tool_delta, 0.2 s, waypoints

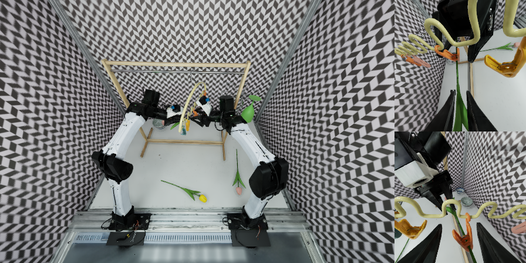R -16 454 488, -89 25 38, 37 -6 92, 61. L -91 482 488, 84 50 22, 1 38 -93, 23. Camera 795, -1 77 63, 100 1 0

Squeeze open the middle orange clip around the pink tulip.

R500500500500500500501 L498501501500500499501
